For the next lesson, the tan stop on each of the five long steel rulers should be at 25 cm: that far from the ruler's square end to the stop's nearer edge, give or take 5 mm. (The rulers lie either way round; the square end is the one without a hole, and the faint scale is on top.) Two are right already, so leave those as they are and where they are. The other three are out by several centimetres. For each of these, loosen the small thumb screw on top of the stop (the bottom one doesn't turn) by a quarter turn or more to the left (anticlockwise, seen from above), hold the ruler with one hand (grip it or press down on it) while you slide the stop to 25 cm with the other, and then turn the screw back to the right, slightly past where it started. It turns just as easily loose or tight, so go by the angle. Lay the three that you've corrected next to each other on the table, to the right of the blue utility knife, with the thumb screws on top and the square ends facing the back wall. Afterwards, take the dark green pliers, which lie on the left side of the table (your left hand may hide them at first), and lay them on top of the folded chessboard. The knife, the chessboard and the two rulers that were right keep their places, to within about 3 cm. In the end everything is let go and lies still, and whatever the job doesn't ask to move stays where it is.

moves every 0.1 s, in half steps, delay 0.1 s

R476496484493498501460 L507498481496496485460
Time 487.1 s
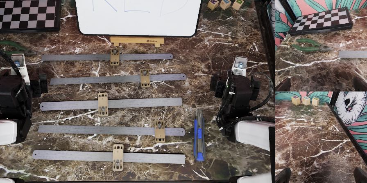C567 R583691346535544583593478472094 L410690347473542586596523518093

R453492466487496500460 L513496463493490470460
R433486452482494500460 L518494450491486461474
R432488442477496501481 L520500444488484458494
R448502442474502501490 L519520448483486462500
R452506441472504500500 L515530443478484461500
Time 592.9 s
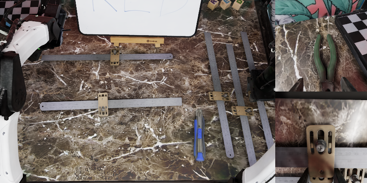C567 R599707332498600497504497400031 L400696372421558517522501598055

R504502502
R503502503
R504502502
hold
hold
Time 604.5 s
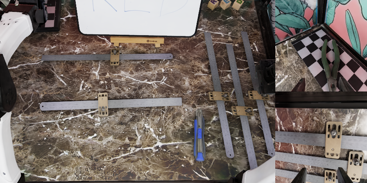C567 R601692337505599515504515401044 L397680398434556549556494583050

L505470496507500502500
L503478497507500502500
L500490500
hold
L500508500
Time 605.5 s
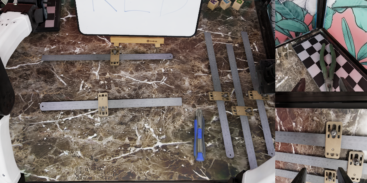C567 R601692337505599515504515401044 L398675397433553552556490582050

L500508500
L500508500
L500508500
L500508500
L500506500
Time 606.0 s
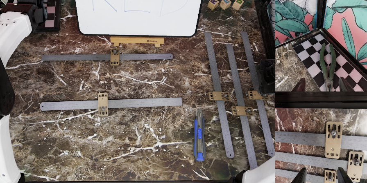C567 R601692337505599515504515401044 L398675397433553552556490582050

L500506500
L500506500
L500506500
L500506500
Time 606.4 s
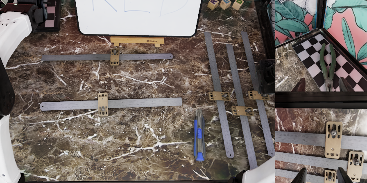C567 R601692337505599515504515401044 L398675397433553552556490582050

L500506500
L500506500
L500506500
L500506500
done
